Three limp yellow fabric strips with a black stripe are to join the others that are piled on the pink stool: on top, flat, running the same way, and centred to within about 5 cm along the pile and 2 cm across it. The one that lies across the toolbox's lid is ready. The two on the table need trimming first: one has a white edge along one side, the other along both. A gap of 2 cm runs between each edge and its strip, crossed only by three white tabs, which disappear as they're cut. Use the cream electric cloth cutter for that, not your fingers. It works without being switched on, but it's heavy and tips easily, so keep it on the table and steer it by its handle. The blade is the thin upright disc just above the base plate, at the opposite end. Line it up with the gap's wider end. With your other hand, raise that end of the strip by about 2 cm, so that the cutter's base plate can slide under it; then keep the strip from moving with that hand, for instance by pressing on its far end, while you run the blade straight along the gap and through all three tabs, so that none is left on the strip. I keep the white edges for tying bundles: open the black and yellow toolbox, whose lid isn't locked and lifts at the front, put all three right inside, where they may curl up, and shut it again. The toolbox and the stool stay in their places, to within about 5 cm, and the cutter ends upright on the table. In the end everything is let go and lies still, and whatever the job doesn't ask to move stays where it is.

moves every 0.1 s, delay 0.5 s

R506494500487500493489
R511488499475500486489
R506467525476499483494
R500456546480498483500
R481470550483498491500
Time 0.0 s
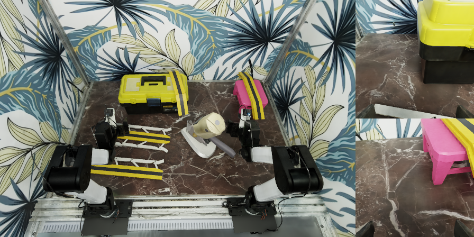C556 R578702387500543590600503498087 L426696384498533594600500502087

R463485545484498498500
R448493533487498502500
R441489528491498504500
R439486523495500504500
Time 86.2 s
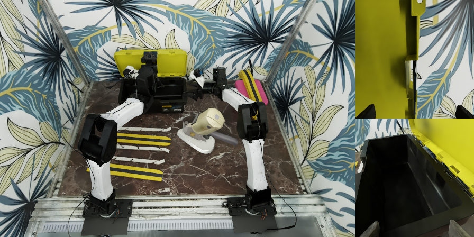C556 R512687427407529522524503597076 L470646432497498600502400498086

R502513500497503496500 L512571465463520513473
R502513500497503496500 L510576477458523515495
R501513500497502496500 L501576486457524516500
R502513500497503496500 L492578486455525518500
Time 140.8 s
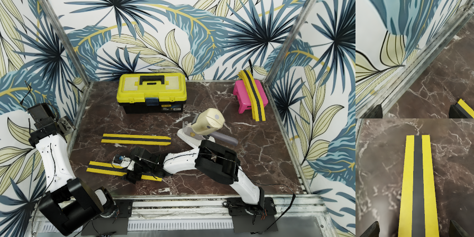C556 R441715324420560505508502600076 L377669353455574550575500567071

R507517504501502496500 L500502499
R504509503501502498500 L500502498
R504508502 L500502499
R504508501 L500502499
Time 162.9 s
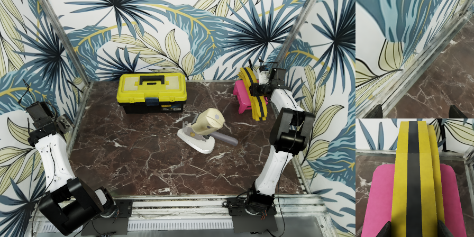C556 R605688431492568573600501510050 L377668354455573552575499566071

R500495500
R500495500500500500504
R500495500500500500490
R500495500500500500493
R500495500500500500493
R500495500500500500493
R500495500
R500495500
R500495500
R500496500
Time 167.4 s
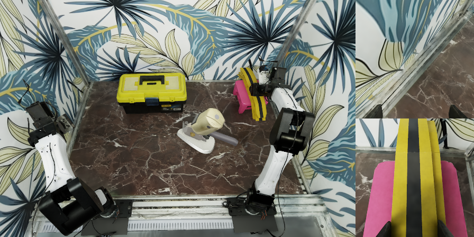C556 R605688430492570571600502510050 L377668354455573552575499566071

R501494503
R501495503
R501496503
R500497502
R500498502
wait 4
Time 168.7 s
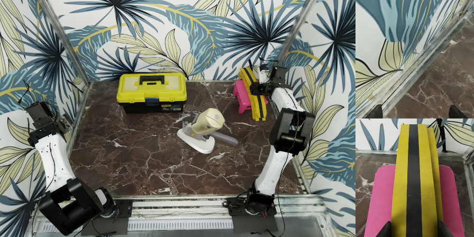C556 R605687431492569572600501510050 L377668354455573552575499566071

R498496490495499501518
R497485487494499502500
R496473484495498502500
R496468481495498502500
R497467466495497502500
R499468453494497502500
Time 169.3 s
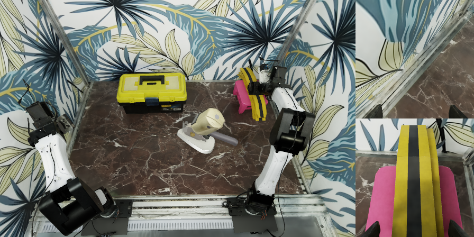C556 R605686431492569572600501510075 L377668354455573552575499566071

R500475448493498502500
R504482450493499502500
R504500460492500502500
R503515469490500503500
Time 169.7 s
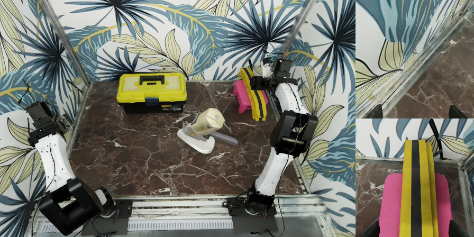C556 R604672429491567574599501511075 L377668354455573552575499566071

R503523479490501503500
R505523486491501503500
R504522489492501502500
R504521491493501502500
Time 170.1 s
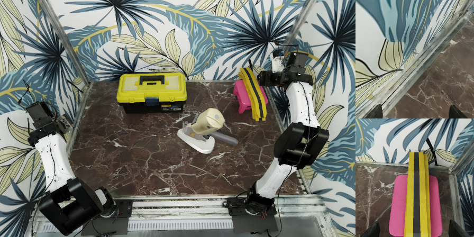C556 R605653417492563577599499511075 L377668354455573552575499566071

R503521491493500502500
R503521491493500502500
R503522492493500502500
R503522492493500502500
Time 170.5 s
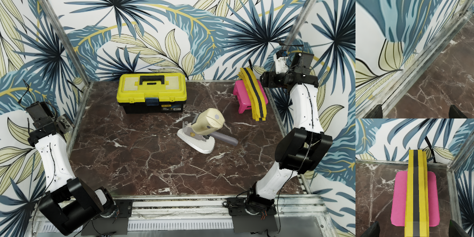C556 R605653414492564576599499510075 L377668354455573552575499566071

R502520493494500502500
R501514495495500502500
R500508498
R500503500
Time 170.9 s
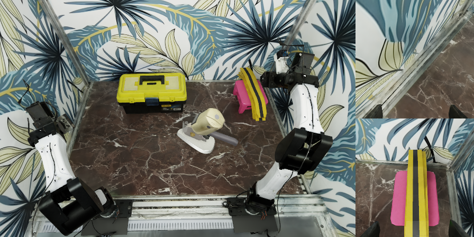C556 R606653413493565576599499510075 L377668354455573552575499566071

R500501502
R500501502
R501501502
R501501502
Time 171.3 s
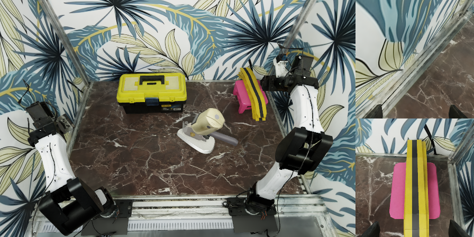C556 R606657411492569572600501510075 L377668354455573552575499566071

R501501502
R501500502
R501500502
R501500502
R501500502
R501499502
R500498501
R500498501
hold
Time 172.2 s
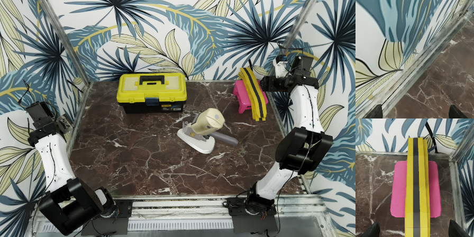C556 R606658411491569572599502510075 L377668354455573552575499566071

hold
hold
hold
hold
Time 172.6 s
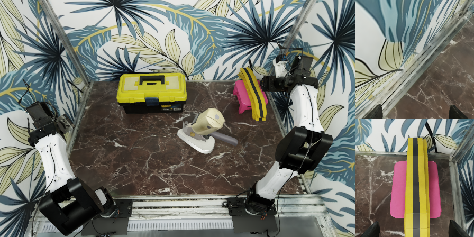C556 R606658411491569572599502510075 L377668354455573552575499566071

hold
hold
hold
hold
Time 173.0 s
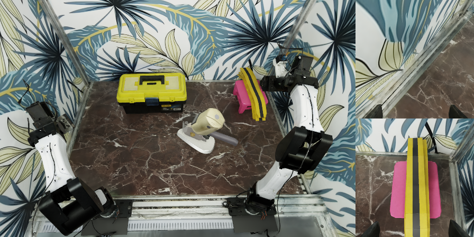C556 R606658411491569572599502510075 L377668354455573552575499566071

hold
hold
hold
hold
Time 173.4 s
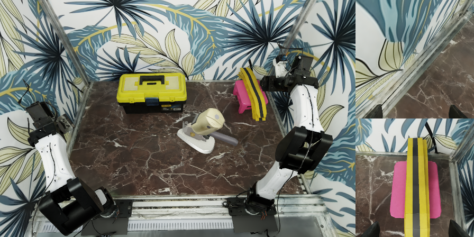C556 R606658411491569572599502510075 L377668354455573552575499566071

done
